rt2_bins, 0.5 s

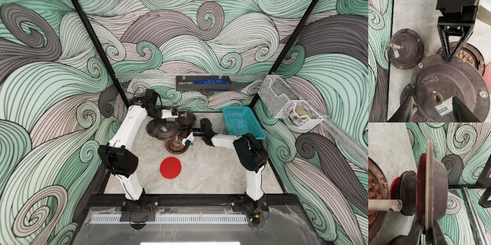R 396 87 174, 20 97 -16, 15 13 98, 11. L 407 162 268, 30 -46 -84, -95 -5 -31, 53. Camera -55 60 795, 65 0 -76, 0 -100 0

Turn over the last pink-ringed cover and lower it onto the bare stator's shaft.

0 132 87 114 148 107 147 255 128 128 128 128 128 128 101
